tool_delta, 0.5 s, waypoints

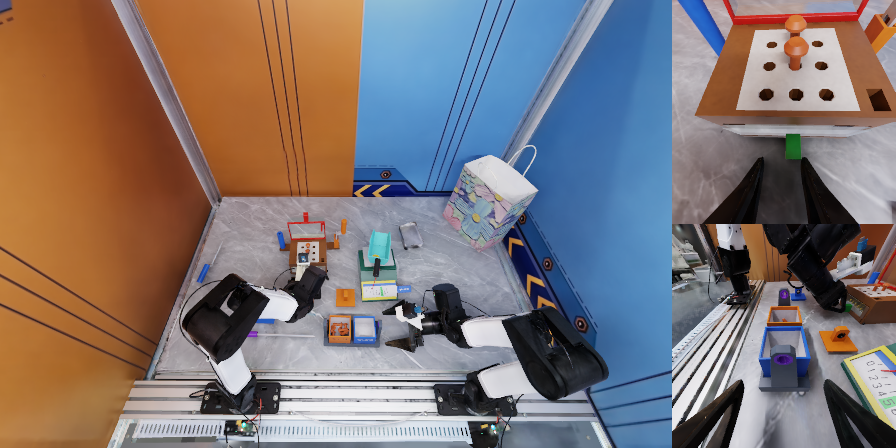R 150 813 294, -94 34 2, 2 0 100, 82. L -106 855 469, -7 67 74, 100 4 6, 37. Camera 879, 0 76 64, 100 0 0

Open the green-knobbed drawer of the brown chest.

R500500500500500500501 L513510514496503499501
